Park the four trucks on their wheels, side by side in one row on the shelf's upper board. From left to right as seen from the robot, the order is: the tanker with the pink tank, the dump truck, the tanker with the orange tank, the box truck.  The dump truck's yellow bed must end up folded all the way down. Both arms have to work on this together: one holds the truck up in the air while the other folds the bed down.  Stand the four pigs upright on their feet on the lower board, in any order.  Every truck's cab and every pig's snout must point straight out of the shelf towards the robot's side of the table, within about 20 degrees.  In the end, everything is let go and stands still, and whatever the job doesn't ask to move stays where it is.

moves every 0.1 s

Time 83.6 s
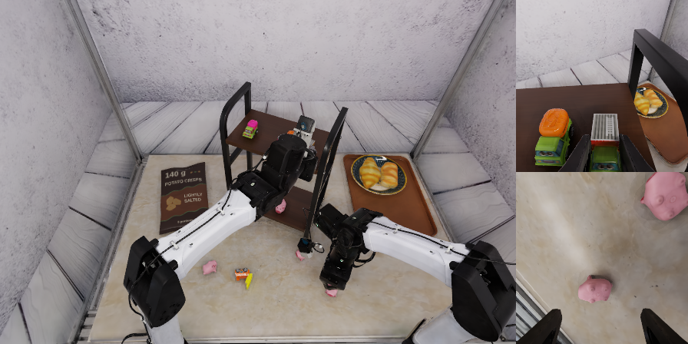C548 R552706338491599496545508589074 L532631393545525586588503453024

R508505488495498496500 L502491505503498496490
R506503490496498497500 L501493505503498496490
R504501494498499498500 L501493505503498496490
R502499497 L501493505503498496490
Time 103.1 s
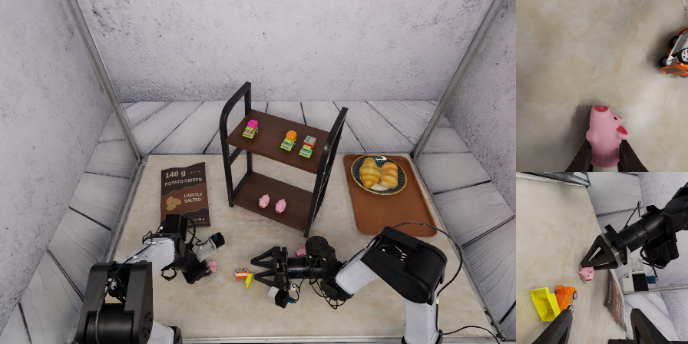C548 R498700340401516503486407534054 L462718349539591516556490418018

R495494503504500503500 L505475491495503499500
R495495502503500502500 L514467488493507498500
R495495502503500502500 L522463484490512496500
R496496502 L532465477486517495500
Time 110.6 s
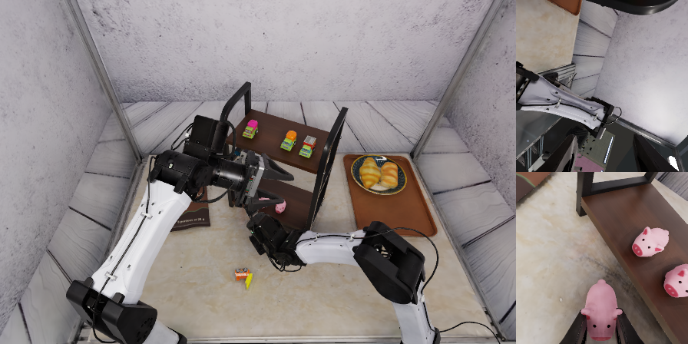C548 R503709382479564574586476545024 L515620349595532498531410531050

R535466508503536507500
R536461506507537507500
R536458506509537507500
R537458505513537508500 L500502500
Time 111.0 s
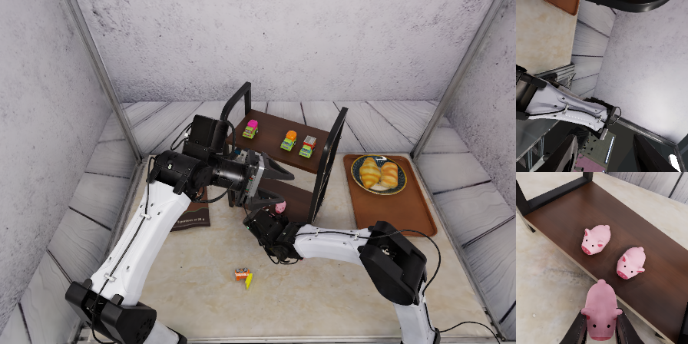C548 R512701385501561580597480513024 L516619349595531498530410530050

R538460505516537509500 L500502500
R537470504519536510500 L500502500
R533479504522534510500 L500502500
R528493504523530509500 L499502500
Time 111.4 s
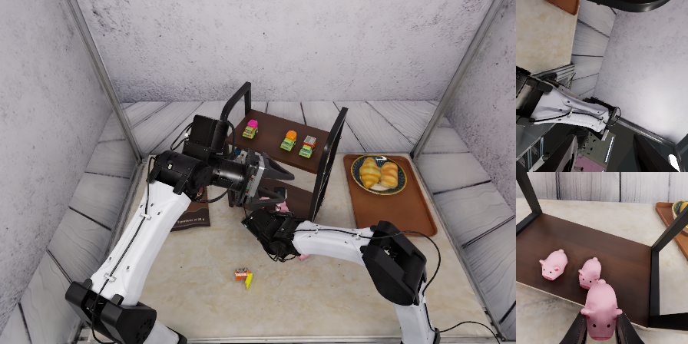C548 R522694387523549584597491479024 L516619349595531498530410530050

R525505505523527507500 L499502500
R521516508519521504500 L499502500
R519519512516516502500 L500502501
R517517515512510501500 L500502501
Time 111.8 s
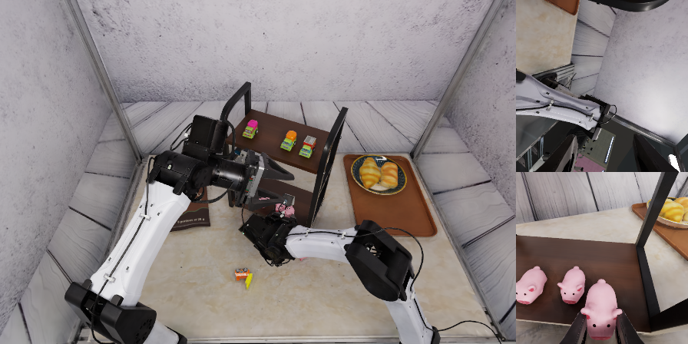C548 R526699389535538585592501462024 L516619348595531498530410530050

R518515516508507499500 L500502501
R518512514505506498500 L500502501
R515510511503504496500 L500502501
R510507505502503495500
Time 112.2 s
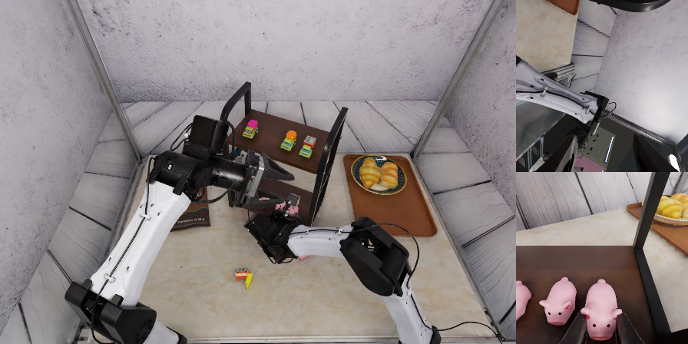C548 R529702393538536585590505458024 L516619348595531498531410531050

R508506501501502495500
R507505500501502495500
R507504500500502495500
R507505499500502494500
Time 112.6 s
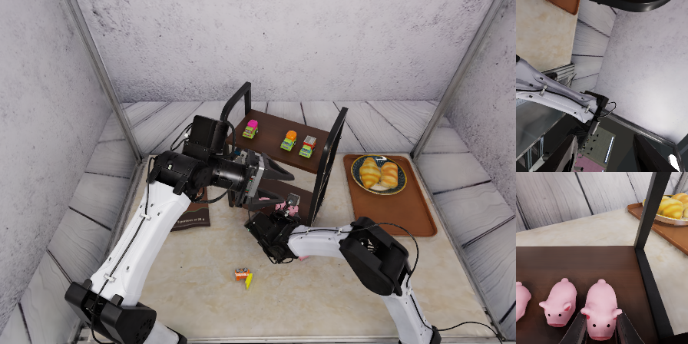C548 R529703394538535586590505458024 L516619348595531498531410531050

R508505499500502494500
R507504499500502495500
R506503499500501496500
R504501500
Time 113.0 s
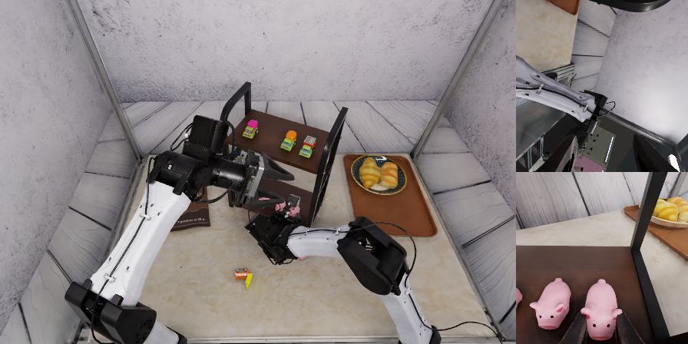C548 R531704393540533585590502457024 L516619348595531498531410531050

R502501500
hold
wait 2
R501505501498501502500
R502510501496501504500
